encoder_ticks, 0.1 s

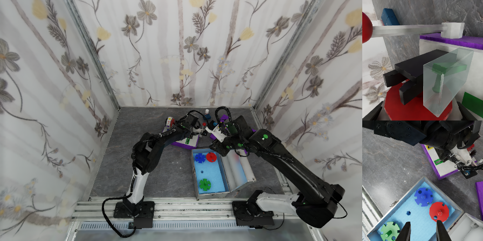R joints 39 70 80 -62 -8 -5, 226 -88 285, 36 48 -80, 74 -67 -7, 30. L joints -38 121 89 -15 -12 74, 463 -3 103, 65 -24 -72, -69 23 -69, 75. Camera -127 73 901, 63 -1 -77, -1 -100 1
2496,2846,2964,1345,1957,1992,30,1618,3426,3056,1876,1916,2891,75

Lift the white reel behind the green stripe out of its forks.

2496,2846,2964,1345,1957,1992,30,1618,3369,3048,1875,1915,2891,34
